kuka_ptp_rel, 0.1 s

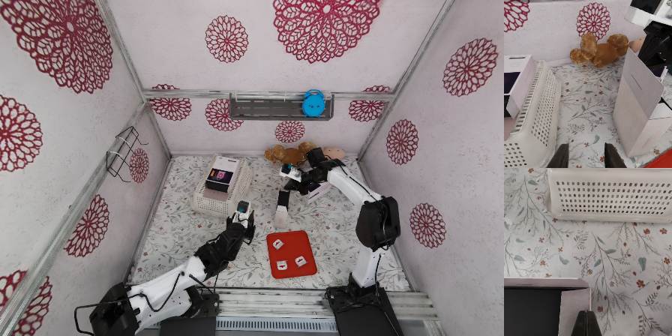R joints 13 110 94 -51 -39 -52, 403 -96 176, 15 67 -72, 97 -25 -3, 0. L joints -54 59 31 8 -29 -10, 264 82 227, 89 -38 -27, -39 -92 0, 29. Camera -119 87 937, 65 -3 -76, -5 -100 0

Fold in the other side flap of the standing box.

R: PTP_REL {A1 0.18, A2 -0.71, A3 -1.12, A4 0.51, A5 0.07, A6 0.21}
L: GRIP(29.7)
